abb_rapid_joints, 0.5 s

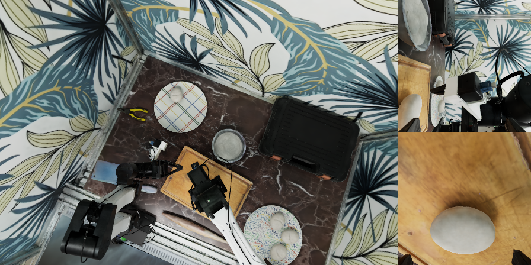R joints 56 131 120 -79 1 4, 247 66 87, -1 0 -100, 78 -62 -1, 85. L joints 14 93 12 81 76 -90, 279 203 152, 46 -89 -1, 1 0 100, 79. Camera 331 141 909, 14 6 -99, 42 -91 0
T_ROB_R: MoveAbsJ [56.0,130.8,119.7,-79.0,1.2,4.4], vmax, fine, tool0;
T_ROB_R: g_MoveTo 85.3;
T_ROB_L: MoveAbsJ [13.9,92.9,11.9,81.4,76.0,-90.5], vmax, fine, tool0;
T_ROB_L: g_MoveTo 78.7;

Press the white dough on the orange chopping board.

T_ROB_R: MoveAbsJ [56.1,129.6,115.7,-75.9,1.6,4.4], vmax, fine, tool0;
T_ROB_R: g_MoveTo 60.1;
T_ROB_L: g_MoveTo 79.2;
